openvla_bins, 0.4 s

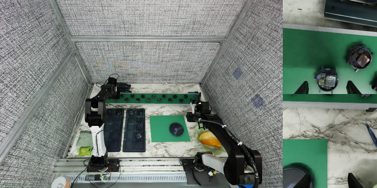R 366 165 869, -1 11 99, 100 -1 1, 52. L -229 28 1038, -3 28 96, 100 -6 5, 52. Camera 885, 1 -64 -77

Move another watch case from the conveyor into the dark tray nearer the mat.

128 128 128 128 128 128 143 128 131 132 128 128 128 144
